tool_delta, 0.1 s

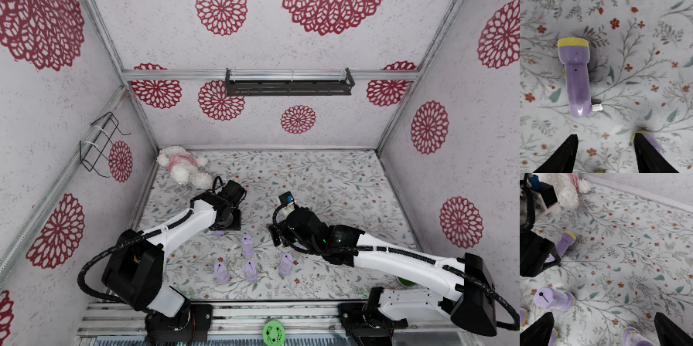R 71 678 368, -41 61 68, 87 3 50, 93. L -118 784 412, 0 95 30, 100 0 0, 59. Camera 888, 0 77 64, 100 0 0

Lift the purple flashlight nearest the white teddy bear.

R501501498494511490501 L517480516501507497501
